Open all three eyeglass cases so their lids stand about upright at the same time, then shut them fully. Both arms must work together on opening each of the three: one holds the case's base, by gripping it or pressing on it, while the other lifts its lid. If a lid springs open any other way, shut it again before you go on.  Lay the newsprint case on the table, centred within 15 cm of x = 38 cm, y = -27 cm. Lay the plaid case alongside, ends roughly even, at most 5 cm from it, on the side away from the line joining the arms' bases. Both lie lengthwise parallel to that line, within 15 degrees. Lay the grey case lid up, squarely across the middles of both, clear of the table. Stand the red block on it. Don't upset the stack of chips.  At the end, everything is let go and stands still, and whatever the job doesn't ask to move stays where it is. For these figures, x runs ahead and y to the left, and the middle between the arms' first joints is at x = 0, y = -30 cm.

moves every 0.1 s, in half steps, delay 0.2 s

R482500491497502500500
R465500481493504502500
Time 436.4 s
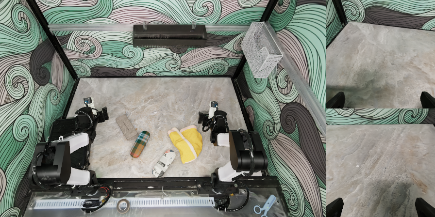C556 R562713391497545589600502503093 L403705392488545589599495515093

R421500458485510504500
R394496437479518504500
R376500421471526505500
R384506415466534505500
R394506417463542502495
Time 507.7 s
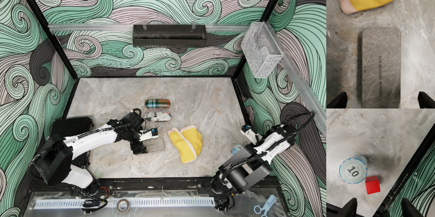C556 R610707331504596529583480553057 L474715342540591507521499402086

R515494481494500485500
R506494485494500488500
R505492486494500491500
R504492488494500491500
R504492488496500492500
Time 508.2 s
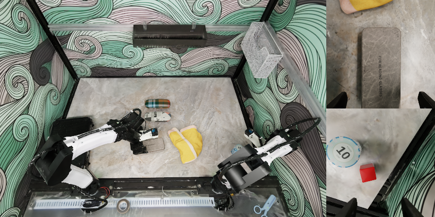C556 R612707330507596528582478553057 L474715342540591507521499402086

R503494490495502494500
R500496493
R499500494
hold
hold
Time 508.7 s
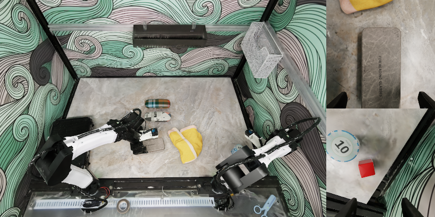C556 R613706329511596526581476554057 L474715342540591507521499402086

hold
hold
R496518505506500502500 L506520502
R492536507509502504500 L509538504500504500500
R489556512511502506500 L517564508
R495562516513502502500 L524578511
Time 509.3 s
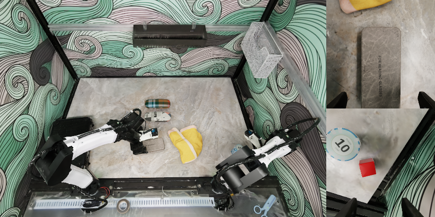C556 R612709328509596525581478554057 L473717342540591507521498402086

R500562520513502500500 L529564512504502495500
R503564522511502498500 L530542517508502493500
R505556524510502497500 L527516521509500492500
R505546524508502496500 L521506519508500493500
R507526523509500494500 L513502512506500495500
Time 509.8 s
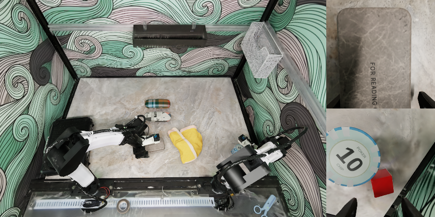C556 R608723327507596527583479552057 L475729342539592505519497402086

R509514522508500496500 L510504507
R508506516507500498500 L506504505
R505504514 L506504505
R500506510 L504504505
R498506509 L502504504
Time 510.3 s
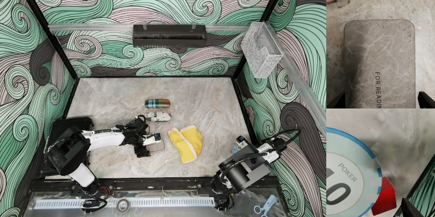C556 R609726329510595529582475552057 L477729343541591507518499402086

R497506508
R497504508
R497502508
R498500506
hold
